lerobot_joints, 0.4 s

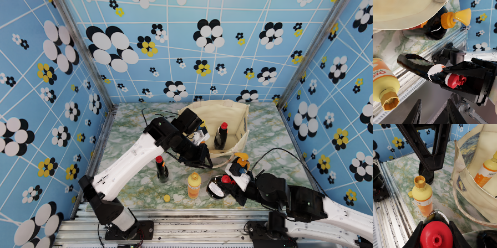R joints 71 38 46 -36 13 7, 126 -76 261, 50 72 -48, 82 -57 0, 31. L joints -48 91 105 -78 34 -34, 164 -8 307, -17 -63 -75, -28 -70 65, 33. Camera -112 63 898, 62 0 -79, 0 -100 0
{"right_j1.pos": 70.8, "right_j2.pos": 38.3, "right_j3.pos": 45.8, "right_j4.pos": -36.5, "right_j5.pos": 13.4, "right_j6.pos": 6.9, "right_grip.pos": 34, "left_j1.pos": -47.7, "left_j2.pos": 90.5, "left_j3.pos": 104.7, "left_j4.pos": -78.5, "left_j5.pos": 33.5, "left_j6.pos": -34.3, "left_grip.pos": 35}

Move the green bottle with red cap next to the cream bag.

{"right_j1.pos": 71.4, "right_j2.pos": 46.3, "right_j3.pos": 46.8, "right_j4.pos": -34.5, "right_j5.pos": 22.5, "right_j6.pos": 15.9, "right_grip.pos": 0, "left_j1.pos": -52.1, "left_j2.pos": 84.0, "left_j3.pos": 103.8, "left_j4.pos": -80.2, "left_j5.pos": 11.0, "left_j6.pos": -43.2, "left_grip.pos": 53}
